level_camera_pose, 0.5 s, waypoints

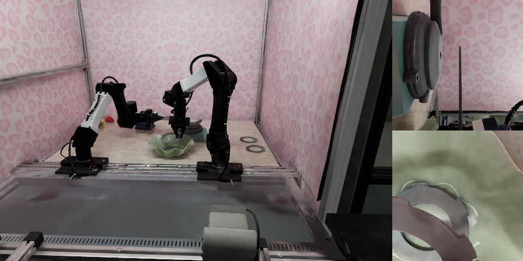R -85 447 1203, -5 98 18, 100 5 1, 19. L -201 423 1430, 100 -2 -8, -2 -100 3, 2. Camera 536, 0 33 94, 100 0 0
R479612551495598518600505501019 L450606608600498492498400503002

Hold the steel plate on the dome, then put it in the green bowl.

R479621550495598517600505501008 L450606608600498492498400503000
